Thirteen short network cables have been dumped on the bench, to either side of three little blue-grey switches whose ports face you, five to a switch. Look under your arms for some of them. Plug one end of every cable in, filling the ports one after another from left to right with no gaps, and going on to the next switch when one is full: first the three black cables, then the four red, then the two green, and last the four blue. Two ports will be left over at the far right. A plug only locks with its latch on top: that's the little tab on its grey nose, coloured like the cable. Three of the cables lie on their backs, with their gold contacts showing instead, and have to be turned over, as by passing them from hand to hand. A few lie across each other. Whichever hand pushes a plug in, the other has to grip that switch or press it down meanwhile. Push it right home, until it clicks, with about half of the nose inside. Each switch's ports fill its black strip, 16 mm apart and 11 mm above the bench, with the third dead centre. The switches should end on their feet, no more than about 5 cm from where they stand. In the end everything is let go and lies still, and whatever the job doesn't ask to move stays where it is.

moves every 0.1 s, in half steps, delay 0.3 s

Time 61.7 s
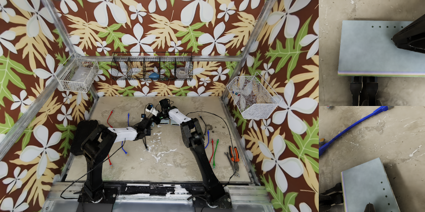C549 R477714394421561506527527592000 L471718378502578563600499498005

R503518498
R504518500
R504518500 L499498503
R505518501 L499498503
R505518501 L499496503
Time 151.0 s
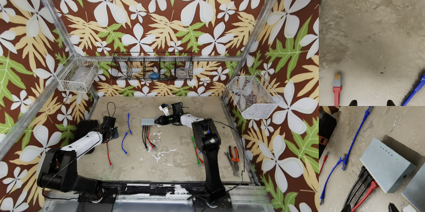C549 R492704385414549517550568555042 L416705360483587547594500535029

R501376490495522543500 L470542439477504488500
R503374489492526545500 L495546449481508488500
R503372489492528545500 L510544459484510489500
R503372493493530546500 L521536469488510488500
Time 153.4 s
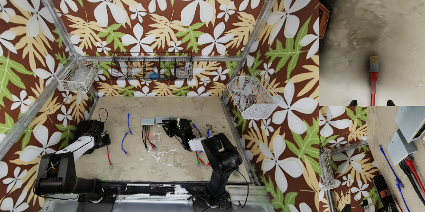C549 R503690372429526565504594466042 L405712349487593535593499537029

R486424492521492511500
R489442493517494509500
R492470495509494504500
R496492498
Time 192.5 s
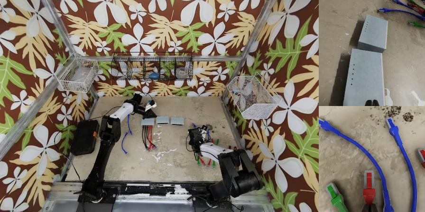C549 R565713352532577556586500450005 L492705397587548490504474404000

R457402502502492499496 L502524503
R450408502500492500496 L502526503
R464428498 L501528502
R456438501502494499496 L501530502
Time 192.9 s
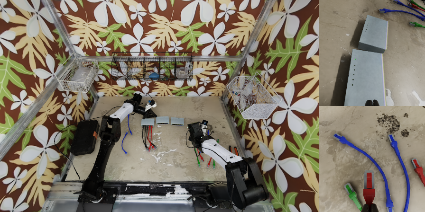C549 R562700353531576557588500452005 L492705398587548491503475403000

R444446501502492499496 L501528502
R427444506504488500496 L503528501
R443452511504492500496 L503526501
R442468512503492498496 L503526501
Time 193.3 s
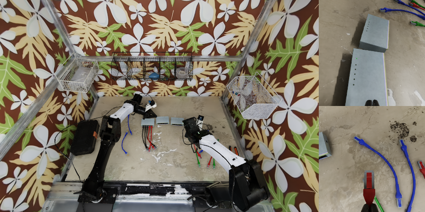C549 R555692354528577557590499456005 L492706398587548491503475403000

R436478513502492499496 L502528499
R416480515504488500496 L502530499
R437478515505492501496 L502528499
R438476514505492501496 L502528499
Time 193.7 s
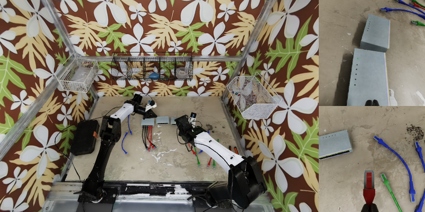C549 R543686355524577560593499464005 L492707398588548491503476403000

R433476517507492500496 L502526499
R415476521508488502496 L502524499
R432480515507490503496 L502522499
R436478517507490503496 L502522499
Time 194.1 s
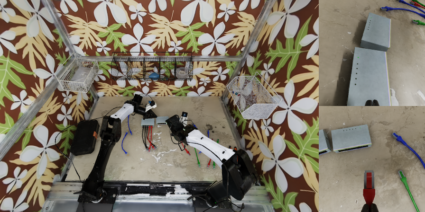C549 R532687357520577561596498471005 L492708398587548491503476403000

R428476520507490503496 L502518499
R408474522508486502496 L502510499
R428478515507488503496
R435490516505488501496 L503496501
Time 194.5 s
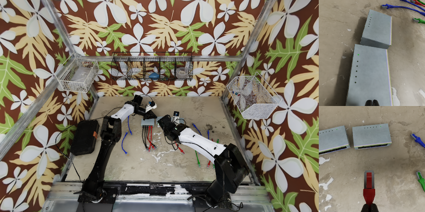C549 R521687359515577562598498478005 L492710398587548490504474403000

R433500521505486501496 L503496501
R424502525508484502496 L502496499
R432524527508482502496
R449538531509480504496
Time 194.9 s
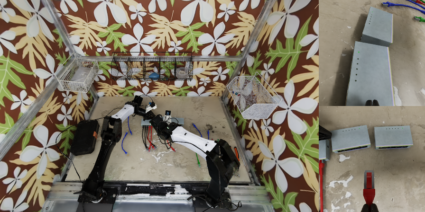C549 R510687361511576563599498485005 L492711398587548490504474404000

R461538533508484505496
R472556526505486504496
R478568525505488504496
R484566524505490504496
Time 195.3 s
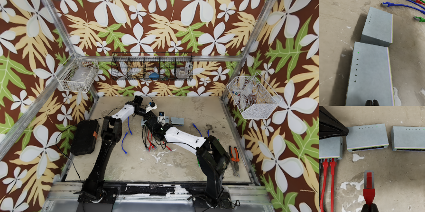C549 R502692363507576565600497492005 L492711398587548490504474404000

R486568532503492505496
R482562536504494507496
R480556537505494509496
R483546538502494508496
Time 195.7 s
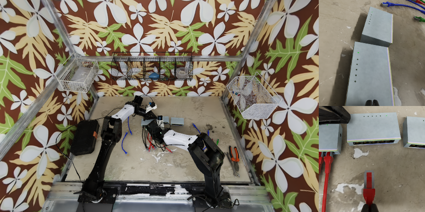C549 R501706365505576565600496497005 L492711398587548490504474404000

R483532538500494507496
R484520540500496507496
R481504535501496506496
R477490535502496508496
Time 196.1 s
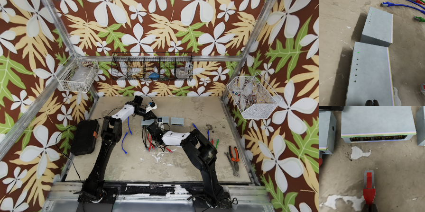C549 R500717369504576564600496498005 L492711398587548490504474404000

R477484535502494508496
R479484531501496506496 L501496502
R485488525500496504496 L501496502
R488492519 L501496502
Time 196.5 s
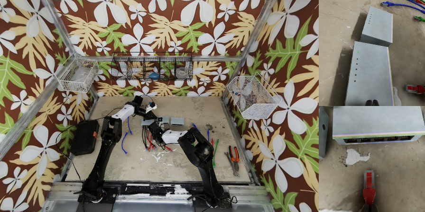C549 R500720372504578563600497498005 L492711398587548490504473404000

R488494514499494503496 L499496503
R487494513499492503496 L501496502
R485494514501492502496 L501496502
R483492515501492502496 L501496502
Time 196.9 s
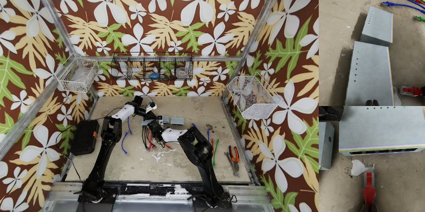C549 R499719375502577563600499498005 L492711398587548490504473404000

R483492515501492502496 L501496502
R481490516502492503496 L501496502
R482490517502492503496 L501496502
R482490517502492503496 L501496502
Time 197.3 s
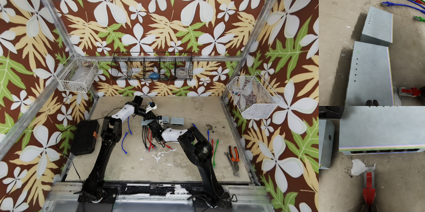C549 R499720375502578563600498500005 L492711398587548490504473404000

R481488519503492505496
R481488519503492505496
R482486520503494505496
R482486520503494505496
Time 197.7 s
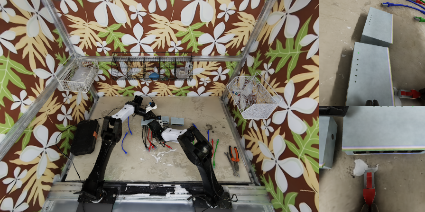C549 R499720375501578562600497502005 L492711398587548490504474404000

R485486521503496505496
R485488518503496505496
R485488518503496505496
R486490515503496505496
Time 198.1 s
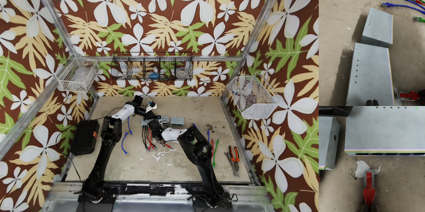C549 R498720376500579562600498504005 L492711398587548490503474403000

R484488516503496505496
R484488516505496504496
R486488515505496504496
R487490513
R492492510
R494494506
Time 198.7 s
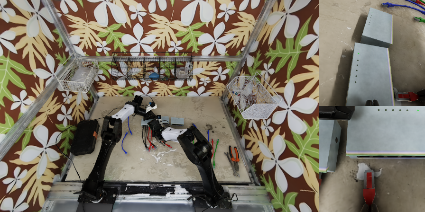C549 R498720377499578562600498504005 L492711398587548490503474404000

R498498504
hold
hold
hold
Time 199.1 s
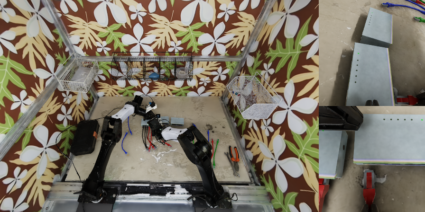C549 R496719378497577563600500506005 L492711398587548490504474404000

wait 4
R501498502
R502498503
R502498503
R502500503
hold
R501502502
hold
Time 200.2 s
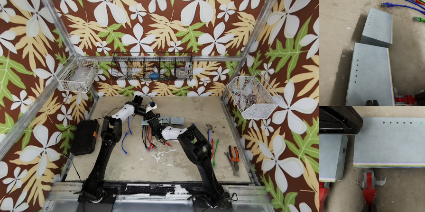C549 R496719379497577564600500505005 L492711398587548490504474404000

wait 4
R500502500 L500514500
L500528500
L497538499499500503500
R503502501 L493548497495498508500
L491554493492498510500
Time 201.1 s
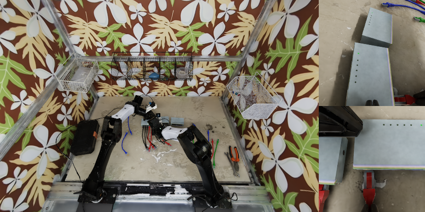C549 R496719380497577564600500505005 L492711398587548490504474403000

R501500502 L489556490492498510500
R501500502 L491554489491498508500
L493550488490498506500
R499500503 L494544490491500505500
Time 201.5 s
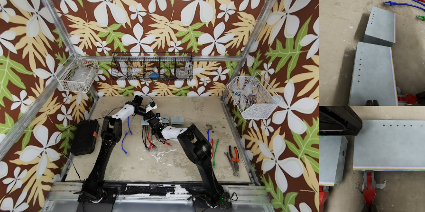C549 R497719380497577564600500505005 L492711399587549492505476403000

L497540490492500502500
R500502504 L494548490490500506500
R500502504 L491558489489498509500
R502500508 L491558489489498509500
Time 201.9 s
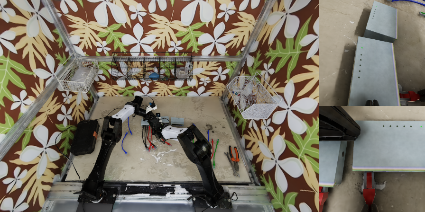C549 R497719380497577563600500505005 L492713399586551492506475403000

R502500508 L490560487487498510500
R502498508 L490560487489498509500
R503500510 L490560487489498509500
R502494515503502501496 L490560487489498509500
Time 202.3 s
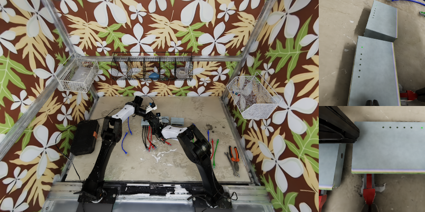C549 R497719381497577563600500506005 L492713399586551492506474404000

R502486520507504503496 L490560487489498509500
R501480525509504504496 L490560487489498509500
R500474531513506506496 L490558487489498509500
R501474529515506505496 L492556486488498512500
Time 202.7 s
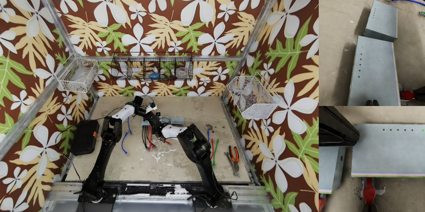C549 R497719382497578563600500506005 L492713399586551492506474404000

R500474528513506506496 L492556486488498512500
R501476525512506504496 L492556486488498512500
R501474525512506504496 L492556486488498512500
R499480522512504504496 L493548488490498511500
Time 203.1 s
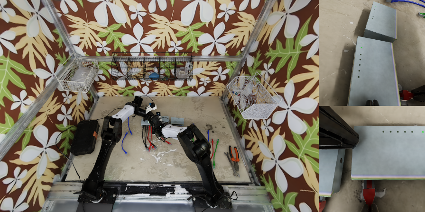C549 R497719383496578563600500506005 L492713399586549491505474403000

R499484517509504504496 L494542490491498508500
R496488512507502503496 L495536491492500507500
R495490508505502501496 L497530490494500506500
R493494504503500501496 L498524492495500503500
R494496501 L499520494
R494498501 L499520494
R494496501 L499520494
R494496501 L499520494
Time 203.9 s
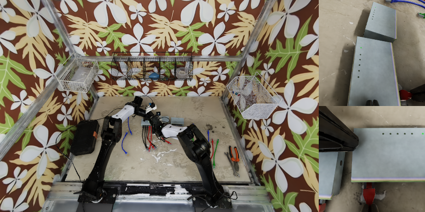C549 R497719383496577563600500505005 L492713399587549491505474403000

R494496501 L499520494
R494496501 L499520494
R494496501 L499518494
R497496502 L499518494
R498496504 L499520494
R499496503 L499518494
R499498503 L499518494
R499496503 L499518494
R499498503 L499518494
R499498503 L499518494
R499498503 L499518494
R499498503 L499520494
R499498503 L499518494
R500500500500500500496 L499518494
R502502499 L499518494
R502502499499500498514 L497512495497500502500
R502502499499500498508 L495506496
R502500499497500499505 L498484497500502496500
R504504491493498497500 L498460497504502491500
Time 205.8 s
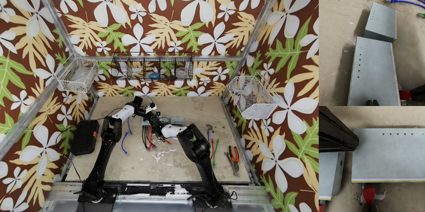C549 R497719383497577564600500505006 L492713399587549491505474403000

R505494485491498496500 L499440498507504489500
R506480483491498496500 L499420498510504485500
R506456475491498496500 L500416500511504487500
R508436467492498498500 L499414498511504487500
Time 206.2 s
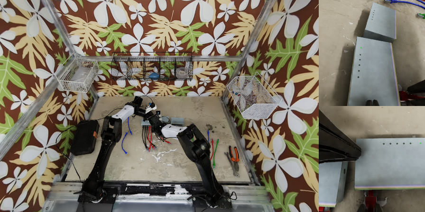C549 R496717385496575566600501504013 L492713399587548491504474403000

R526434459492500498500 L502414499511504487500
R541438455 L502414499511504487500
R566462447495502499500 L501414502511504487500
R590494439491504496500 L503414501511504487500
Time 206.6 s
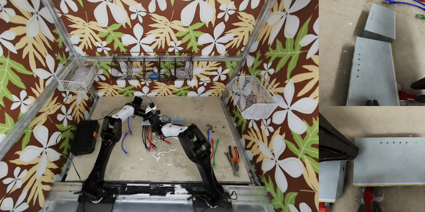C549 R497714384498576565600499504013 L491713398587548491504474404000

R593508445491506496500 L503414501511504487500
R592502454493504500512 L504414502513504487500
R585492459496502500512 L504418507515504486500
R583488455497500502507 L504434507514504489500
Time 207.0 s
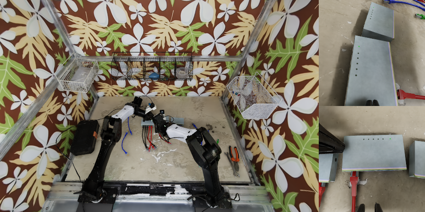C549 R505708378499576565600499502013 L491713398587548490504472404000

R556488464 L503462505509504492500
R555494460497496502500 L505490504505502497500
R559498458497496502500 L503502505
R576502448494498501500 L500506504
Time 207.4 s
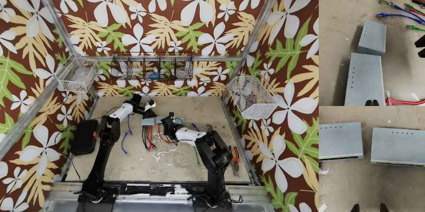C549 R520708373504576565600498496024 L492703397589544491501477403000

R558498461495498503500 L499506505
R556496462495496503500 L502508503
R556500457495496503500 L505510501
R570506446492496502500 L507512500
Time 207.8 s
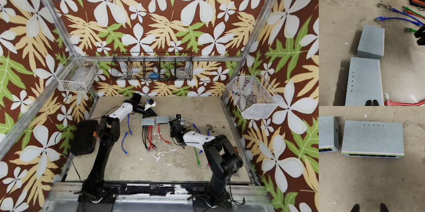C549 R531708369506576565600498493024 L492702398590543490500478402000

R555504455494496501500 L505512501
R553504456495494503500 L505514501498498504500
R555506455495494503500 L507518500496498505500
R566508447492494502500 L509520499494498506500
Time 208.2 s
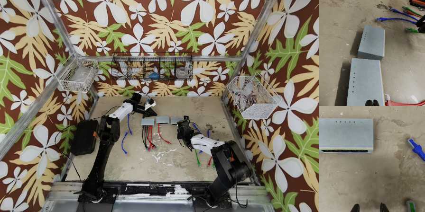C549 R542707365508576565599498490024 L492701398590543491500479402000

R551506458492494502500 L509520499494498506500
R546506456495492503500 L508528498492496507500
R550510451493492504500 L508536498489496509500
R564514443492494502500 L510540497487494510500
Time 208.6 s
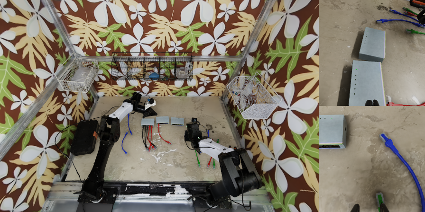C549 R554707362510575565599498486024 L493700398590542491500481402000

R546510456493494504500 L508540498490494511500
R539512456493490504500 L509544499488494512500
R544514453493490504500 L507544500488494512500
R558516444491492505500 L508546502488494512500
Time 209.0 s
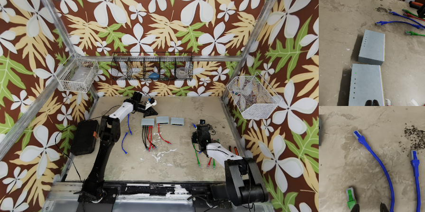C549 R563706358512575565599498483024 L494699398590542491500481402000

R539512453493492504500 L505548501488494512500
R528514457493488504500 L504552500488494512500
R520520455491486505500 L503552498487494513500
R524522455491488508500 L503550498488494512500
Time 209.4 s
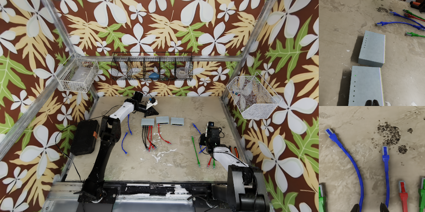C549 R577706353516574565598497478024 L495699398590543492500480402000

R519520458492490507500 L503550498488494512500
R500520465492488507500 L503550498488494512500
R490526468492486507500 L502548499488494512500
R489530469493488509500 L502548499490496511500
